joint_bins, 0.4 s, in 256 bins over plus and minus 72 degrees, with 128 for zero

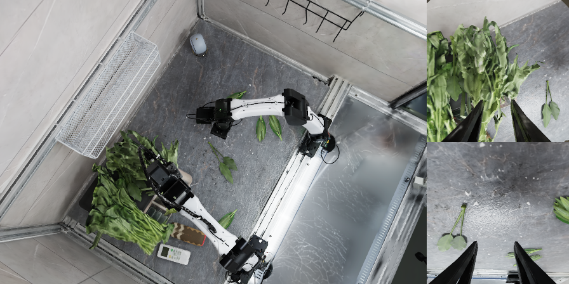R joints 28 125 105 -72 0 22, 365 -109 76, -4 -2 -100, 11 -99 1, 60. L joints -14 109 107 -56 1 10, 465 182 223, 49 -15 -86, -39 -92 -6, 45. Camera 235 199 1312, 11 -19 -98, -86 -50 0

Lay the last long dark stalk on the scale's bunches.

105 129 125 131 129 50 185 102 120 103 134 120 104 134
